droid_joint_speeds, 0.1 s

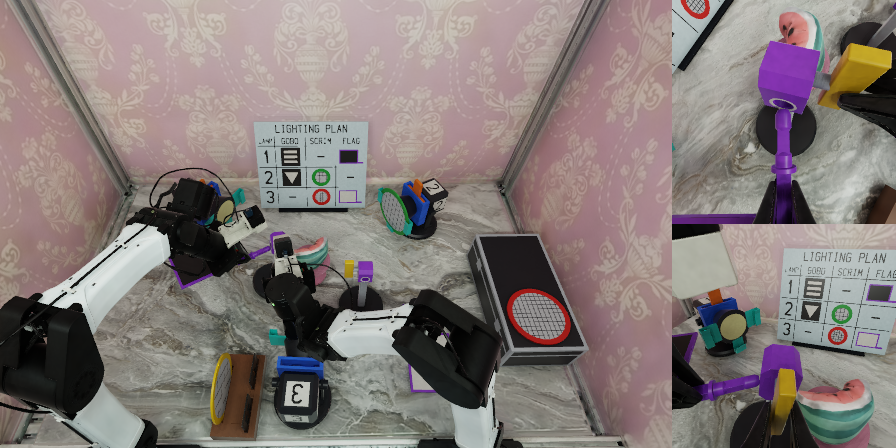R joints 58 109 59 35 42 13, 360 62 169, 95 25 -20, 26 -97 -1, 13. L joints -14 95 77 -45 21 41, 368 146 162, 32 -46 -83, -86 -51 -5, 10. Camera -127 -39 879, 63 -1 -77, -1 -100 1

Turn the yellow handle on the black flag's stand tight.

[0.00, 0.00, 0.00, 0.00, 0.00, 0.00, 0.89, 0.00, -0.02, -0.03, 0.02, 0.00, -0.02, 1.00]
